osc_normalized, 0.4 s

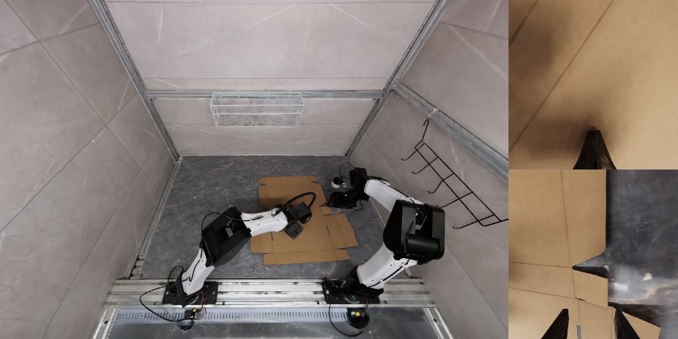R 344 -328 61, 15 26 -95, 3 -97 -25, 42. L 246 -116 16, 20 -27 -94, -79 -62 1, 0. Camera -51 66 801, 65 -1 -76, 0 -100 0

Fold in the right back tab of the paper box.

[-0.004, 0.000, -0.001, 0.000, 0.000, 0.000, 0.09, -0.001, -0.003, 0.000, -0.002, 0.007, 0.001, 1.00]
